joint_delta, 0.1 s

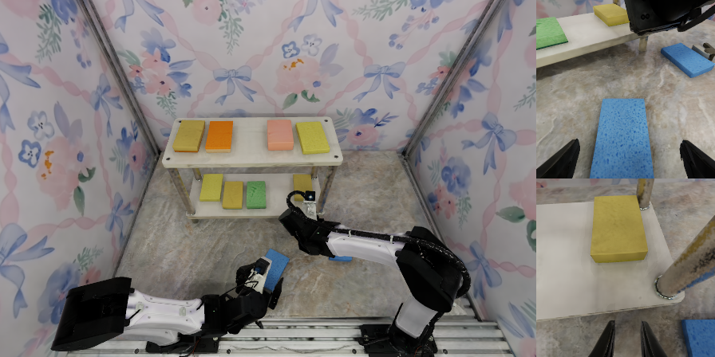R joints 51 101 60 -16 42 43, 345 -64 96, 78 -11 -62, -12 -99 3, 22. L joints -80 63 11 17 -45 -26, 158 70 81, 78 -45 -42, -50 -87 1, 91. Camera -113 69 872, 63 0 -78, 0 -100 0

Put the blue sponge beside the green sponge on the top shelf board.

R483337333462410512494 L501497484502497501501
